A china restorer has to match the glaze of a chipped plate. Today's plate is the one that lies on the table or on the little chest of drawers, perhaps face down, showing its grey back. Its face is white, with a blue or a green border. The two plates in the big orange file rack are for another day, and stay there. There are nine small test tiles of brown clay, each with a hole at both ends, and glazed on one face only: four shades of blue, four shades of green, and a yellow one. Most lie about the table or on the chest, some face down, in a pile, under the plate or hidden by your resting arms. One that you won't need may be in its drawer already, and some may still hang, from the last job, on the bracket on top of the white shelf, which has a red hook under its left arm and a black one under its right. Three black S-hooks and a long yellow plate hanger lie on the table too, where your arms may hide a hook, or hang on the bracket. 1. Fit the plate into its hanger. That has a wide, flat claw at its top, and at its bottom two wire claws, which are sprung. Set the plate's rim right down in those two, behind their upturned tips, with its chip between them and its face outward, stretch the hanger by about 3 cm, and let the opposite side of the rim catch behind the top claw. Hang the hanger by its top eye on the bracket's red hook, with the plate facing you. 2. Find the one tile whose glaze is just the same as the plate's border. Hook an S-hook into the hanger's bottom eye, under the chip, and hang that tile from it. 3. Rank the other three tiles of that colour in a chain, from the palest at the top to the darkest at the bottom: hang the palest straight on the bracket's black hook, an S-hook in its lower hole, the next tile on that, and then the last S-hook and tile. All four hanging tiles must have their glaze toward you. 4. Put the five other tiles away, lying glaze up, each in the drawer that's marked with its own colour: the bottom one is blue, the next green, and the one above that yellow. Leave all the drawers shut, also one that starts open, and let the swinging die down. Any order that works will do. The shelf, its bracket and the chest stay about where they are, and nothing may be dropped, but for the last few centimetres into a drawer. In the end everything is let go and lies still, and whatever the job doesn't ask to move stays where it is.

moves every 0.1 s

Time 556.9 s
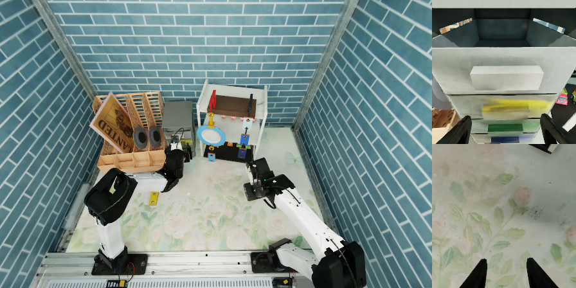C550 R539697344490591541596499526045 L456693404492520598600498508076

L500506513
L500506510
L500506508
L500505508
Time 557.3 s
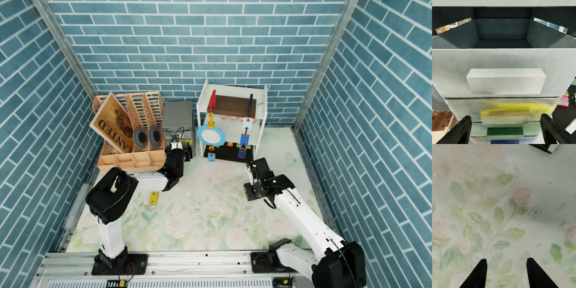C550 R539697344490591541596499526045 L456693405492520598600498509076

L500505508499501502491
L500505508499501502491
L499505506499501501482
L500503503499501501482
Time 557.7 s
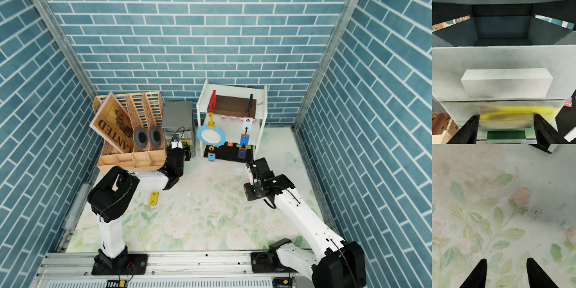C550 R539697344490591541596499526045 L455695407492521598600499508057

L501501501500501500482
L501500501500500500482
L500500501500500500482
L500500501500500500491
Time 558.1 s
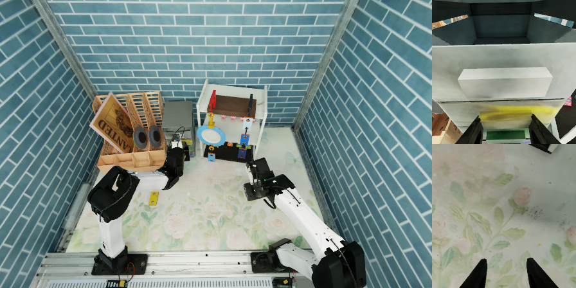C550 R539697344490591541596499526045 L456695407493521598600500508050

L500500500500500500491
L500500500500499500491
hold
hold
